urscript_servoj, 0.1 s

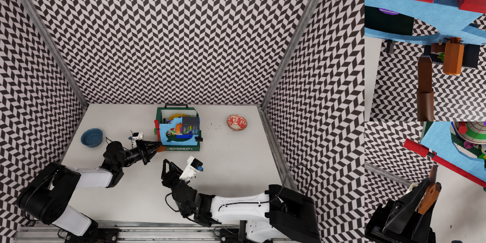R joints 74 78 31 38 51 68, 222 1 211, 91 39 -12, 10 -49 -86, 35. L joints -24 91 29 62 38 -98, 321 46 191, 46 -89 -2, 15 6 99, 9. Camera -109 -52 870, 64 0 -77, 0 -100 0
servoj([1.2952, 1.3615, 0.5328, 0.6688, 0.8845, 1.1786]) # right
rq_move(160) # right
servoj([-0.4226, 1.5881, 0.5016, 1.0738, 0.6711, -1.7126]) # left
rq_move(230) # left

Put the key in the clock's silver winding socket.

servoj([1.2827, 1.3507, 0.5237, 0.6655, 0.8424, 1.3639]) # right
rq_move(157) # right
rq_move(255) # left
